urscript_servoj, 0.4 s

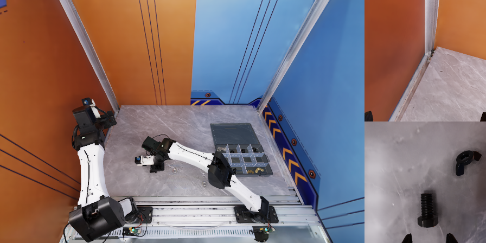R joints 64 144 135 -61 -10 -30, 224 212 69, 0 36 -93, 100 9 4, 33. L joints 23 70 72 -27 1 1, 358 455 338, 84 34 -43, 38 -93 -1, 95. Camera -123 56 875, 65 0 -76, 0 -100 0
servoj([1.1149, 2.5144, 2.3476, -1.0616, -0.1676, -0.5289]) # right
rq_move(166) # right
servoj([0.4078, 1.2238, 1.2608, -0.4721, 0.0233, 0.0096]) # left
rq_move(2) # left

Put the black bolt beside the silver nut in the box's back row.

servoj([1.1196, 2.5387, 2.3648, -1.0501, -0.1708, -0.5319]) # right
